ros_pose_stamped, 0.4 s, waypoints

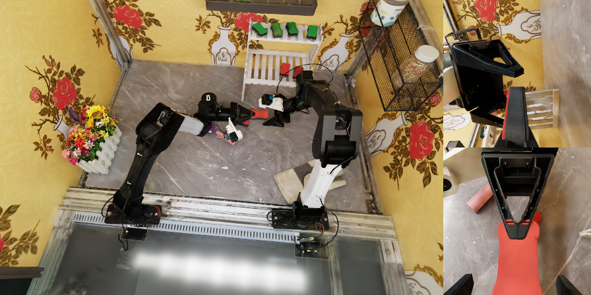R 384 -186 123, 11 72 -69, 99 2 17, 71. L 386 -132 117, 1 -100 -2, 17 2 -99, 13. Camera -171 -36 897, 46 2 -89, 3 -100 -1
right_pose: {position: {x: 0.3843, y: -0.1858, z: 0.1226}, orientation: {x: -0.621, y: -0.677, z: -0.327, w: 0.222}}
right_gripper: {position: 0.0707}
left_pose: {position: {x: 0.3865, y: -0.1315, z: 0.1174}, orientation: {x: 0.058, y: 0.710, z: -0.699, w: 0.064}}
left_gripper: {position: 0.0125}

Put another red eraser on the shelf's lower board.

right_pose: {position: {x: 0.3868, y: -0.1839, z: 0.1213}, orientation: {x: -0.623, y: -0.677, z: -0.324, w: 0.221}}
right_gripper: {position: 0.0268}
left_pose: {position: {x: 0.3852, y: -0.1314, z: 0.1167}, orientation: {x: 0.057, y: 0.712, z: -0.697, w: 0.062}}
left_gripper: {position: 0.0093}
